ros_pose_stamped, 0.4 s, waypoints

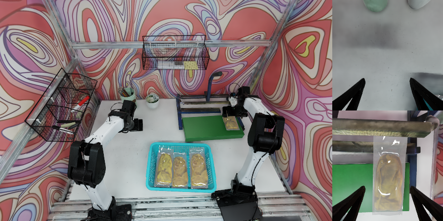R 429 -430 110, 38 -4 -92, -10 -99 0, 92. L 406 187 127, 42 -2 -91, -6 -100 0, 92. Camera -142 52 880, 65 -8 -75, -13 -99 -1
right_pose: {position: {x: 0.4295, y: -0.4300, z: 0.1103}, orientation: {x: 0.979, y: -0.051, z: 0.195, w: 0.011}}
right_gripper: {position: 0.0917}
left_pose: {position: {x: 0.4057, y: 0.1872, z: 0.1266}, orientation: {x: 0.976, y: -0.027, z: 0.214, w: 0.006}}
left_gripper: {position: 0.0921}

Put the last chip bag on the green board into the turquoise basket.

right_pose: {position: {x: 0.4282, y: -0.4333, z: 0.0656}, orientation: {x: 0.980, y: -0.067, z: 0.187, w: 0.015}}
right_gripper: {position: 0.0921}
left_pose: {position: {x: 0.4058, y: 0.1869, z: 0.1266}, orientation: {x: 0.976, y: -0.028, z: 0.214, w: 0.006}}
left_gripper: {position: 0.0922}
